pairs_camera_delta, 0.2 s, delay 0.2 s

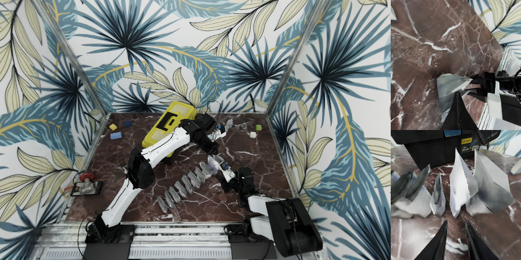R 128 233 896, -54 -19 82, 78 -49 39, 32. L 103 114 867, 57 55 61, 51 35 -79, 0. Camera 894, 0 -62 -78

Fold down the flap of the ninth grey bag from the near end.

R: position x=-14 y=-8 z=+16 rotation rx=+0.2 ry=-0.1 rz=+0.0 grip=+1 | L: position x=-3 y=+6 z=+4 rotation rx=-0.5 ry=-0.4 rz=+0.3
